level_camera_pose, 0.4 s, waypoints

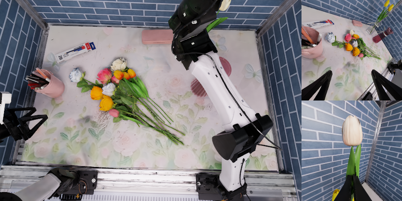R 179 306 431, 58 -17 80, 79 -12 -60, 4. L -386 552 102, 61 54 57, 79 -49 -37, 92. Camera 747, 1 96 26, 100 -1 0
R545577358558483580579488440004 L404638275561554557579451463092

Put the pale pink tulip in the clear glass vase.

R545606357557486581581490442000
